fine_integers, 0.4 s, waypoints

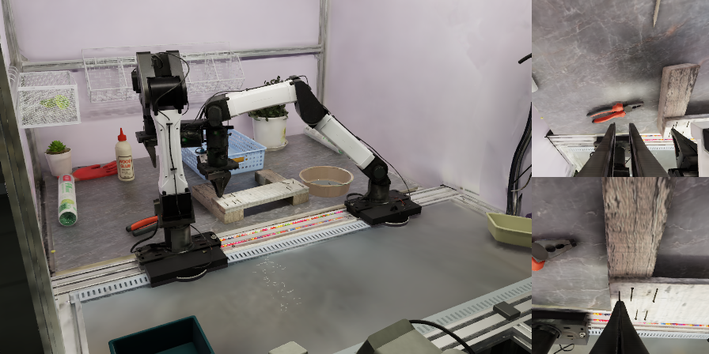R 159 137 72, -1 0 -100, 10 -99 0, 0. L 281 274 147, -1 0 -100, -3 -100 0, 20. Camera -931 530 587, 83 -41 -38, -44 -90 0
15936,13706,7155,31364,1620,-174,4,28088,27419,14722,-31401,404,159,1993

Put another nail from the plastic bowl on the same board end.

15574,13998,6392,31241,1452,-165,0,28093,27426,14698,-31395,409,187,1980
